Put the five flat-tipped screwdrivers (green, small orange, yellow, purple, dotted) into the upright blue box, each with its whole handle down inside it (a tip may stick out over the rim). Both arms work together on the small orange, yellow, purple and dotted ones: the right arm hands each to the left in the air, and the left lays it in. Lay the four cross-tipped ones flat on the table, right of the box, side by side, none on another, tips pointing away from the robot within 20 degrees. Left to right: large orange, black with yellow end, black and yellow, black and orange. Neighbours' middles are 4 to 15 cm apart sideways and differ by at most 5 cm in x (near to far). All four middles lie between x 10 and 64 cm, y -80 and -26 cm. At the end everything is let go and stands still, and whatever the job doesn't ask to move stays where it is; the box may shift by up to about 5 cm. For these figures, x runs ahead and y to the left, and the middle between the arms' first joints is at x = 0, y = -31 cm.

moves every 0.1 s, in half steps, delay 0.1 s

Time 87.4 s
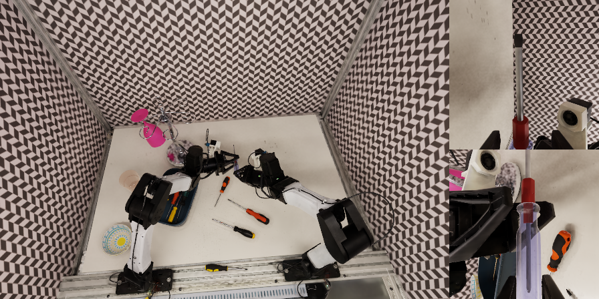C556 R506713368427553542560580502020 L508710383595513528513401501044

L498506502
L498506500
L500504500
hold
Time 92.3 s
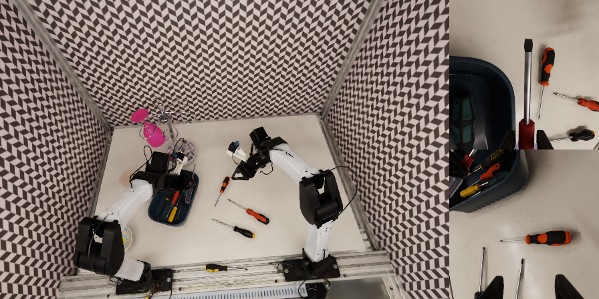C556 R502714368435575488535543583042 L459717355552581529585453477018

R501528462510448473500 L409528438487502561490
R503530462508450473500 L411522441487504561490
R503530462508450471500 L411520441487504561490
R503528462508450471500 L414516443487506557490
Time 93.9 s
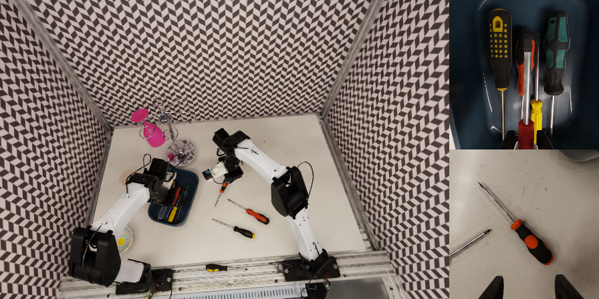C556 R492722366485599494453498588042 L437723342506598517597499475018

R508528471504446474500
R510528471504446476500
R510528473504444478500
R506526474502444480500
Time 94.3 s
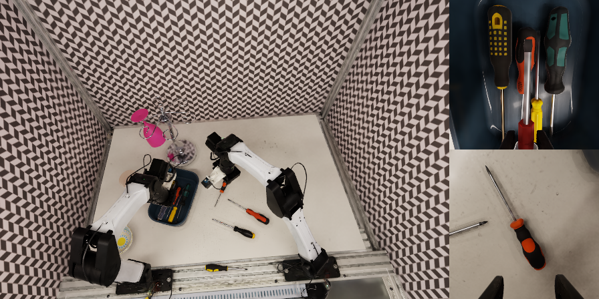C556 R491723365493600500432495573042 L437723342506598517597499475018

R504530476501442482500
R502532478499442484500
R500530478499442486500
R506526476497458488500
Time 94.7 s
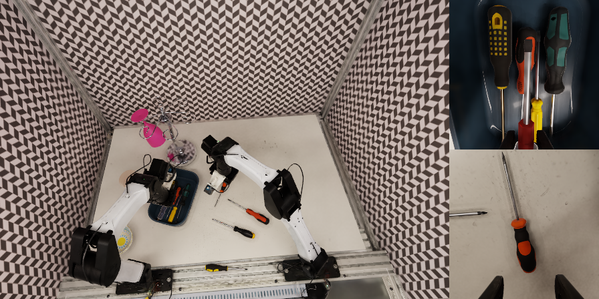C556 R489725365496600504415494552042 L437723342506598517597499475018

R510524475493472487500
R514524473491486487500
R517524469489492487500
R517524467487494487500
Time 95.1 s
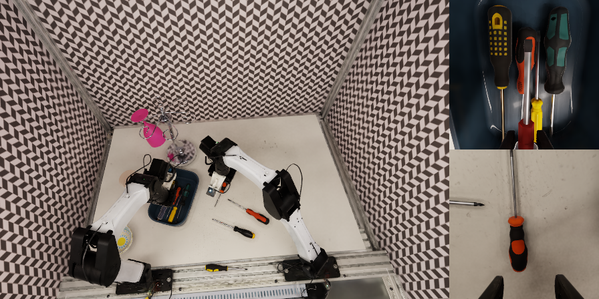C556 R488725366496600507410493543042 L437723342506598517597499475018

R517524467487496487500
R517522469487498487500
R516518473489500489500
R513510483493500493500
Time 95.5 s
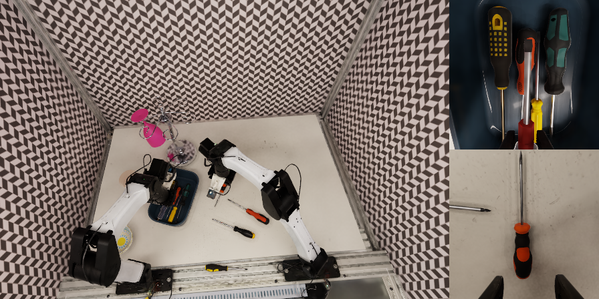C556 R489728363500600503409499542042 L437723342506598517597499475018

R509504493
hold
R500496502
R498496502
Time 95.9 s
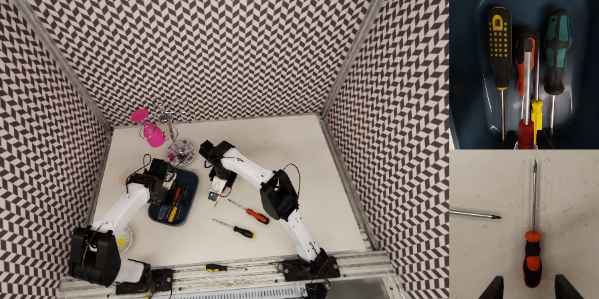C556 R491729362502600501409501541042 L437723342506598517597499475018

R498496502
R498496502
R498496502
R498496502
R498496502
R498496502
R498496502
R498496502
R498496502
R500496502
R498496502
R498496502
R503502518502500502505 L502520504
R505508535502500502505 L503540508
R503526538 L505556512
R503544534 L505560514500502500490
R506558523 L505554516
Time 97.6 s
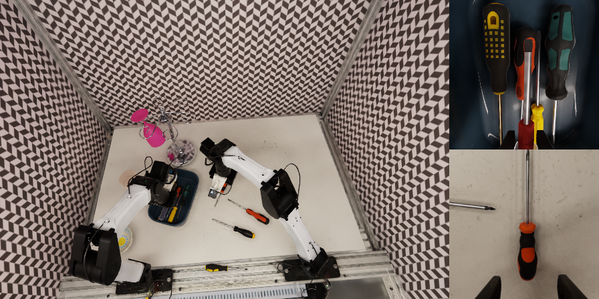C556 R491729365500600503409499542047 L438728342506598518597499474018

R501558512 L505544516
R500554506496496498500 L505534516
R500550504 L503530514
R502546504 L503530510
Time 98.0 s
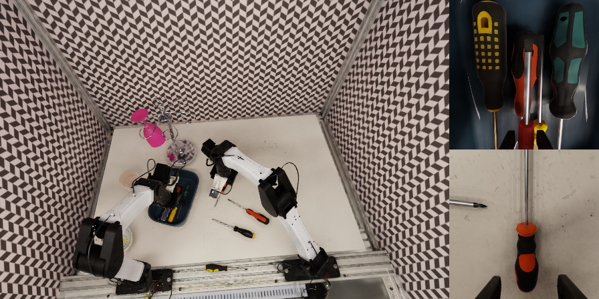C556 R491734367500600503409499541047 L438734344506598519597499474018

R504542502 L502528506
R504540500 L502528504
R504542500 L500528502
R504542500 L500528502
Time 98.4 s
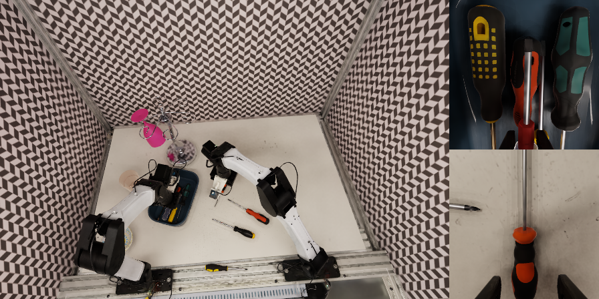C556 R490737367500600503409499541047 L438736345507598520597499474018

R504538500 L500524500
R504532500 L500520500
R506528498 L500516500
R506526498 L500516498
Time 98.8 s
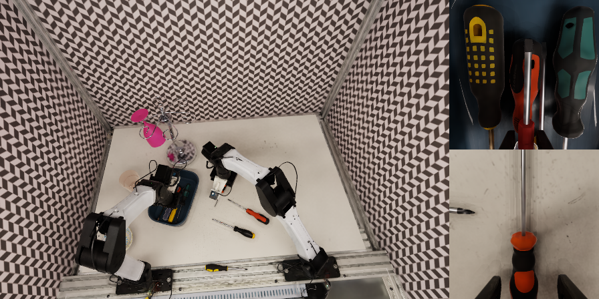C556 R490739368500600503409499541047 L439737345507598520597499474018

R506526498 L500516498494502502490
R506524498 L498516496494502502490
R506522498 L498512498
R504514496 L498508496
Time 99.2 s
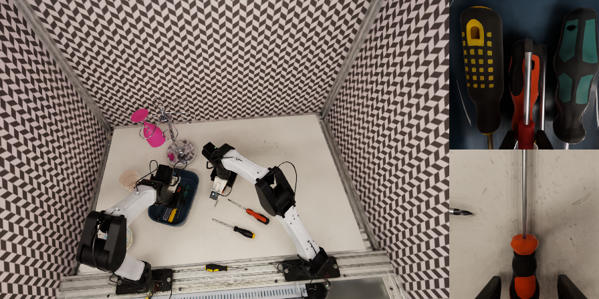C556 R491741367501600502409500541047 L439738346507598520596499474018

R500504498 L498508494
L498508494
L498508494
L498508494
L498504498498500500490
L500504502500500500490
R498498500502500500460 L500504502500500500514
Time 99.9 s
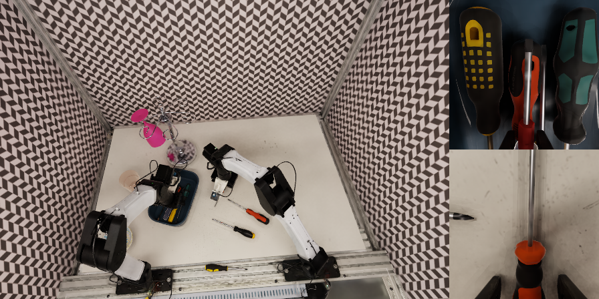C556 R491742367501600501409501541047 L439738346507598520596499473018

R498498500502500500460 L498504500500500500511
R498498500502500500473 L498502500500500500509
R500498502502500500477
R502498500500500500477 L500496502
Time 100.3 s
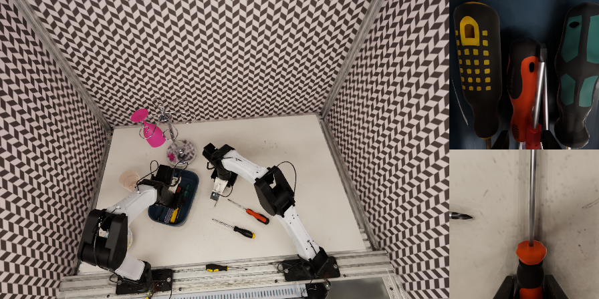C556 R491742367501600501409501541024 L439739345506598519596499473029

R502498500500500500477 L500496502
R502482500 L498480498
R502466498 L498462496
R508448497500508500490 L497440490
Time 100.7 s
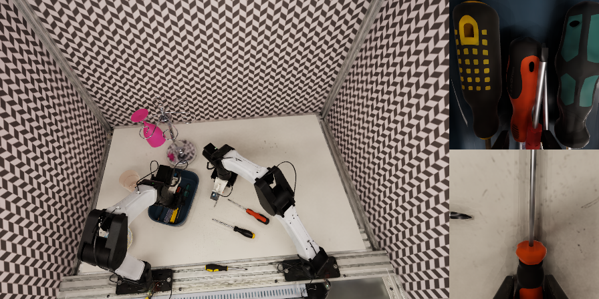C556 R491742367502600501409501541024 L439738345506598518596499473029

R512432495502516500490 L497424488
R519434493502532502490 L495414486504500498500
R525432494504546502490 L494414479506500498500
R530436496506556504490 L492418469506500498521
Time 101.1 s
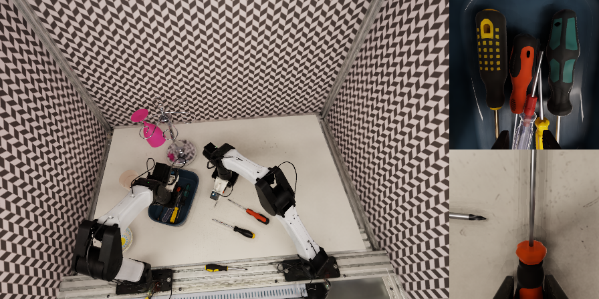C556 R493738366503600499413503549024 L438728343507597521596499473029

R537446493504560502490 L493422463506500498521
R537458491504562502490 L493422461506500497512
R535464493504564502490 L491424459506500497500
R531466494506564504490 L491430461506500497500
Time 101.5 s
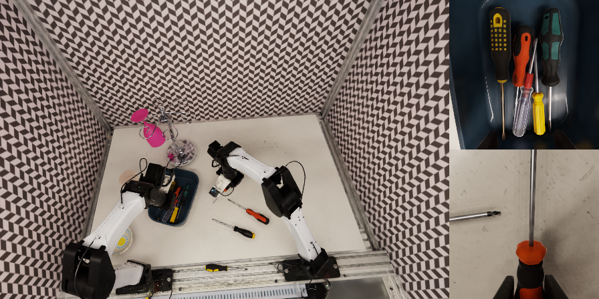C556 R499736364504600498430505571024 L437718338508596525596499473049

R528464500510564505490 L493436463
R528464502509564507490 L496454476
R526464502509564507490 L499470488
R526466502509564507490 L500482494
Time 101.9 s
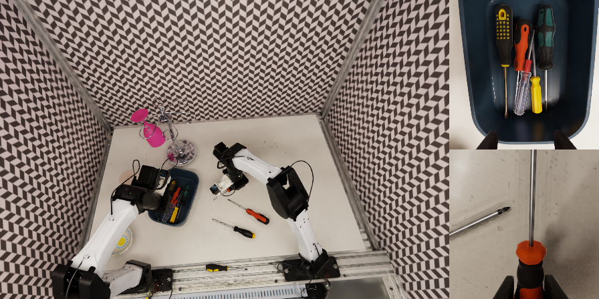C556 R505735363505600497454505588024 L436712333508596526596499473049

R526468502509564507490 L502484498
R526468500509564507490 L502484502
R526468502509564507490 L502482502
R524466502509564507490 L502484504
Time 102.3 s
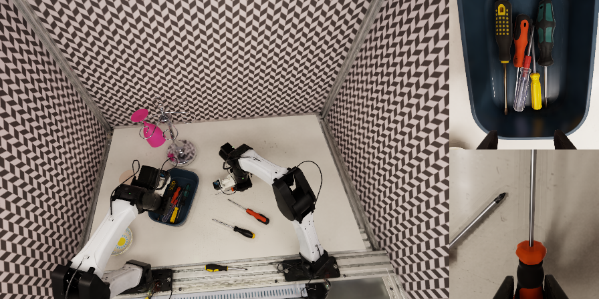C556 R510734361505600496481504598024 L436711333508596525596499472049

R524468502509564507490 L502488502
R524468502509564507490 L500494502
R526470500510564505490 L500496500
R526470502510564505490
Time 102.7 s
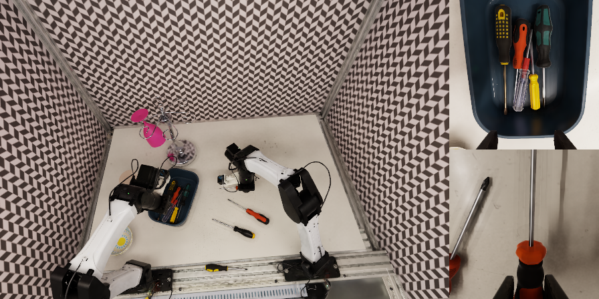C556 R515733360505600496511503599024 L436710333509596526596498473049

R526470502510564505490
R526472502509564507490
R528472502511564507490
R526472500512562505490
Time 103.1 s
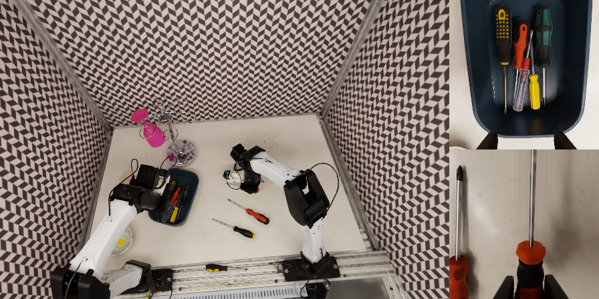C556 R521733359505600496539502592024 L436710333509596527596498473049

R524472502512562505490
R524472504510562505490
R528474504510564505490
R530474502510564505490
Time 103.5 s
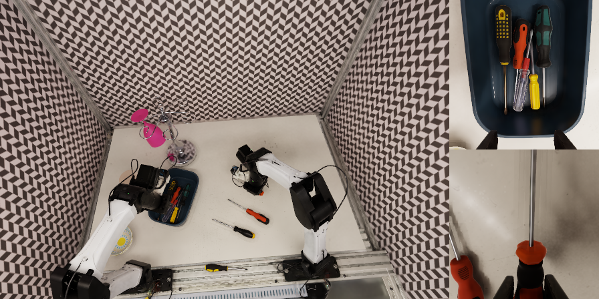C556 R526732357504600496563501577024 L436710333509596527596498473049

R528474500510564505490
R526474500512564505490
R526476502512564505490
R526482502510564505490
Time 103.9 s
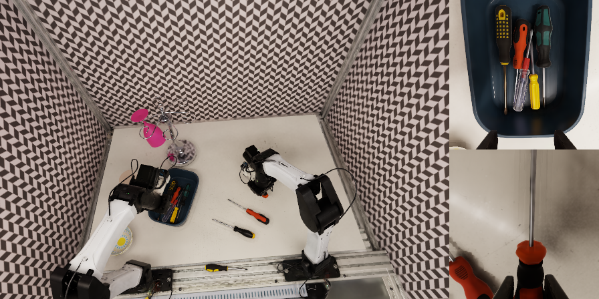C556 R532731356504600495581499558024 L436710333509596527596498473049

R526488504510564505490
R522496506510562505490
R518500505512562505490
R511510509512558505490
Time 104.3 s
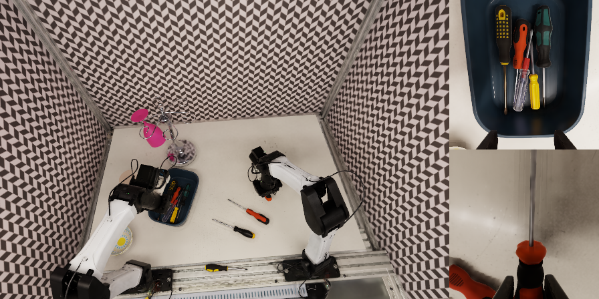C556 R538733353504600494596498529024 L436710333509596527596498473049

R507514513514550505490
R503508516514538505490
R498506520514524505490
R496506522512514505490
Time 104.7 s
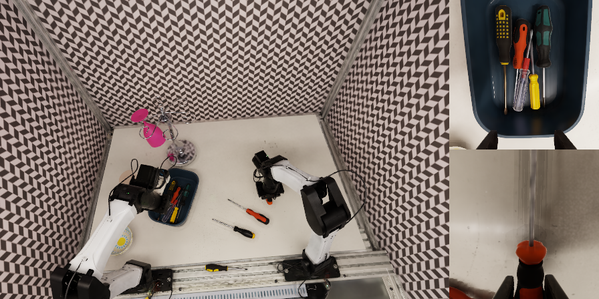C556 R540738352503600495599498510024 L436710333509596527596498473049

R496506520512508505490
R497508518510506503490
R497508514508506503490
R497510514508504503490
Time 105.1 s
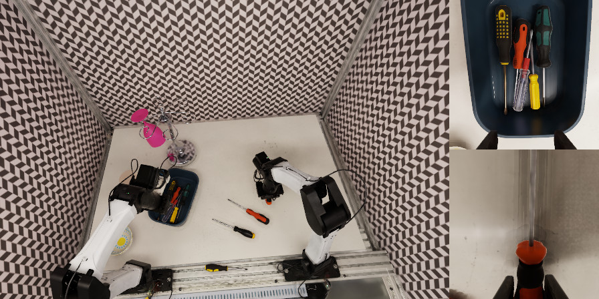C556 R539739353502600497600499508024 L436710333509596527596498473049

R499514514506504500490
R499514512
R499510512
R499506510
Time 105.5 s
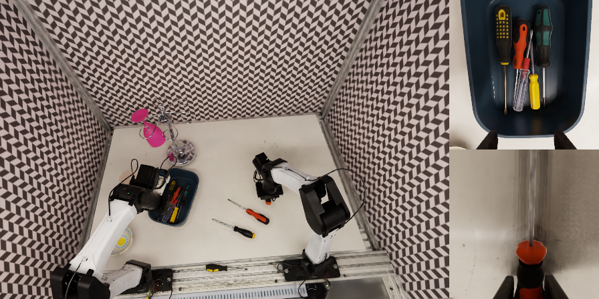C556 R539741353501600498600499508024 L436710333509596527596498473049

R499502510
R499500510
R501500510
R501500508
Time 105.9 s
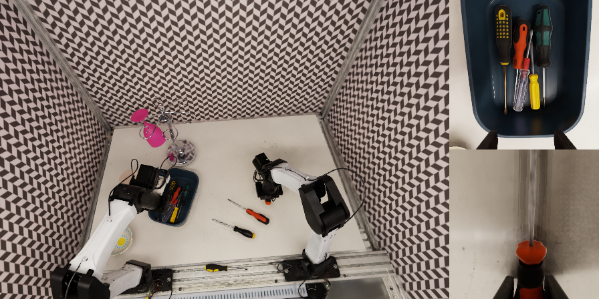C556 R539741354501600498600499507024 L436710333509596527596498473049

R500500506
R500500504
R502500504
hold
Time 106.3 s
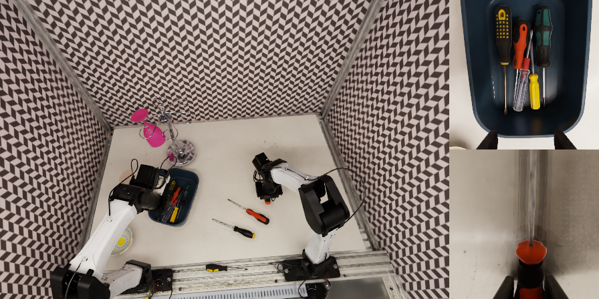C556 R539742354500600499600500506024 L436710333509596527596498473049

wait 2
R502498502500500500514
R502498502500500500514
R502498502500500500512
hold
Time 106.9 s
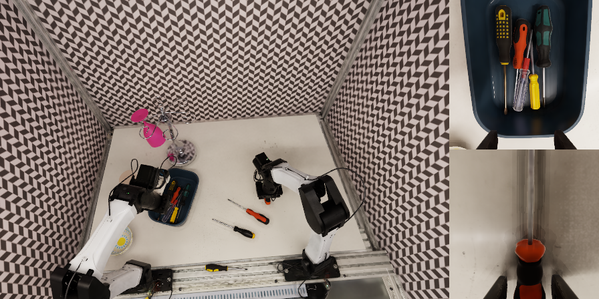C556 R539742354500600499600500506036 L436710333509596527596498473049

hold
hold
R498480500
R498464500
R493448493500490500500
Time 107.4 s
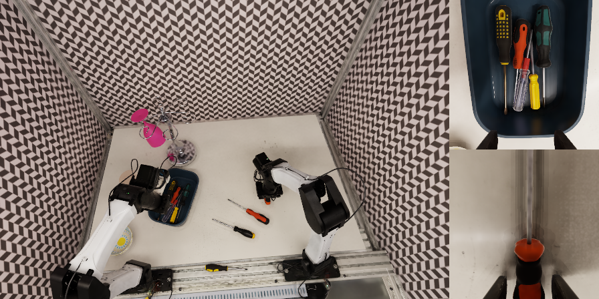C556 R539741354501600499600499506037 L436710333509596527596498473049

R485438485502482500500
R480442474502468500507
R475446468504456500507
R469458465502448500500
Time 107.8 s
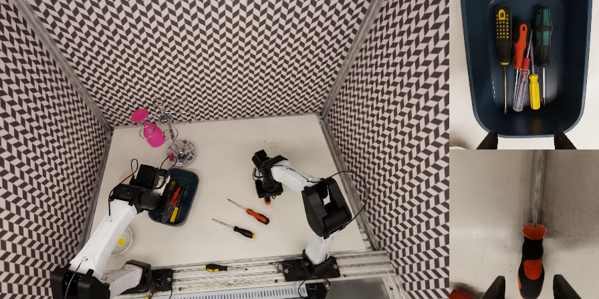C556 R537735353501600498599499516043 L436710333509596527596498473049

R469466463502446500500
R469470465502444502500
R467472465504444502500
R467474465504442502500
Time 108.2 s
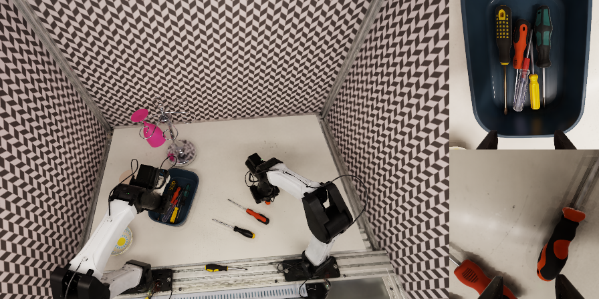C556 R532733348502600497593499537043 L436710333509596527596498473049

R467476461504442502500
R480480470504458502500
R484482471502462502500
R488486471502464500500
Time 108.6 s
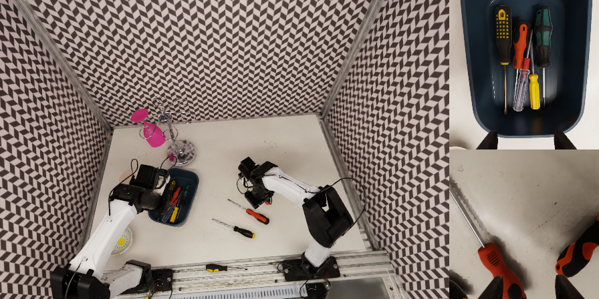C556 R527731345501600499580500560043 L436710333509596527596498473049

R484488469500464500500
R488488473500472500500
R492488475502476500500
R494486477502476502500
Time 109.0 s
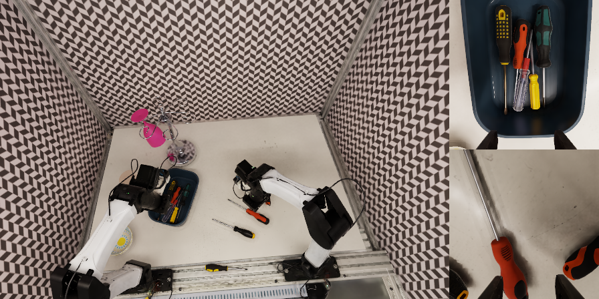C556 R524731342502600499571499570043 L436710333509596527596498473049

R490486475502474502500
R490486475502474502500
R490488473500474502500
R494488477500482500500
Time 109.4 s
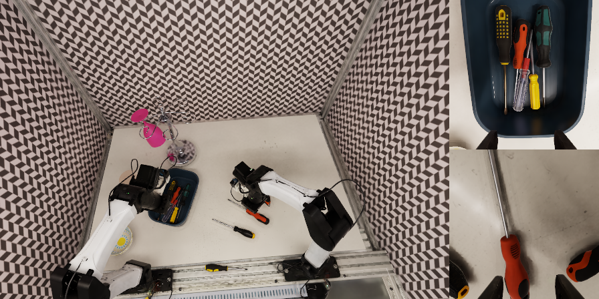C556 R522730340502600500563499577043 L436710333509596527596498473049

R497488482500488500500
R501488484500492502500
R501488488502494502500
R501488488502494502500
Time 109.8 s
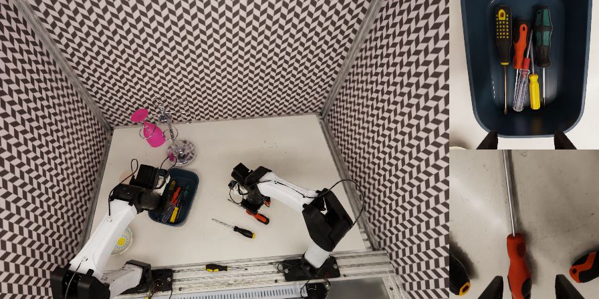C556 R522730339502600499561499580043 L436710333509596527596498473049

R501488488
R501490490
R501496492
R500502494
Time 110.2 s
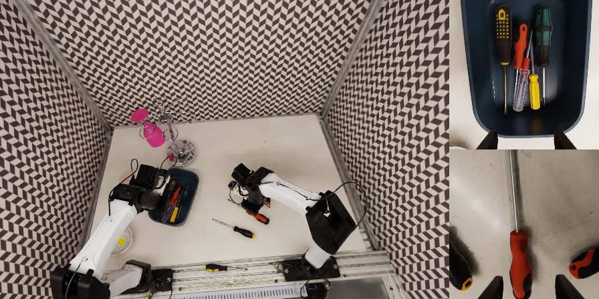C556 R522728339501600501559499581043 L436710333509596527596498473049

R500504496
hold
hold
hold
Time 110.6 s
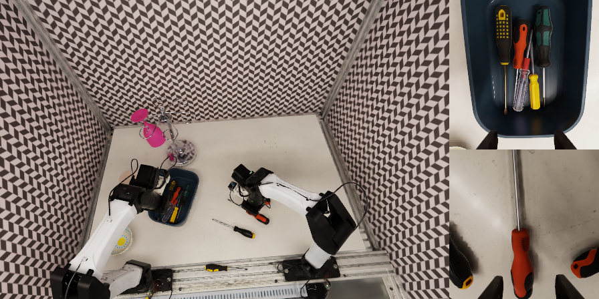C556 R522729338502600500559499581043 L436710333509596527596498473049

R497512494500498500500
R491524489500496500500
R491540491
R490544499502496502500
R489546507
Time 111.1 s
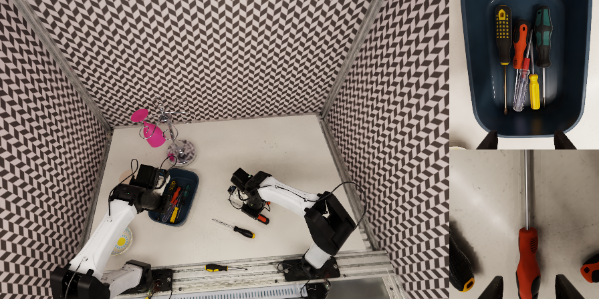C556 R522732335502600499557499582043 L436710333509596527596498473049

R489536509
R489534511
R491532509
R493534507
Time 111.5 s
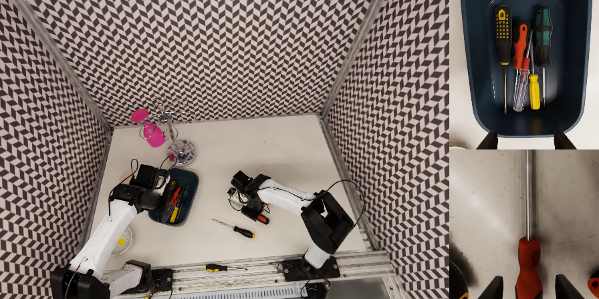C556 R521736336501600500556499583043 L436710333509596527596498473049

R496534506
R496528506
R496526506
R496528506
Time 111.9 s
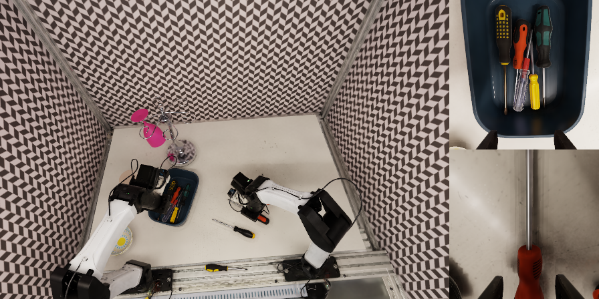C556 R521739336501600501556499583043 L436710333509596527596498473049

R496528504
R496524504
R496518504
R496516504
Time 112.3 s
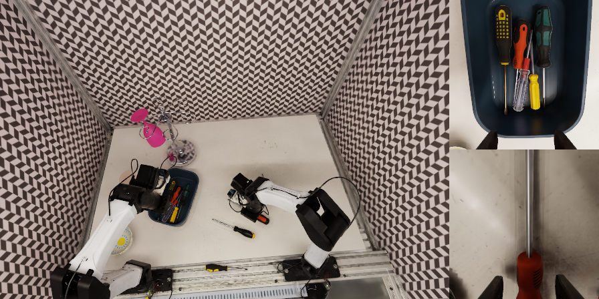C556 R521740336501600501556499583043 L436710333509596527596498473049

R498516502
R498516502
R500512500
R500506500
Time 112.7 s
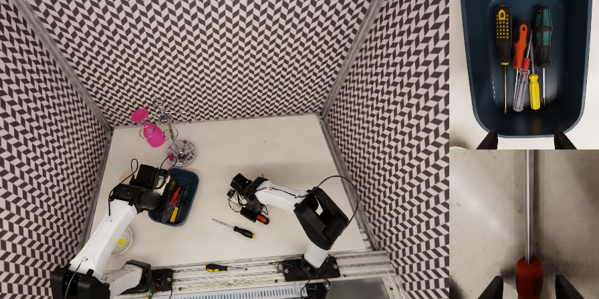C556 R521742336502600500556499583043 L436710333509596527596498473049

hold
hold
hold
R500500500500500500460
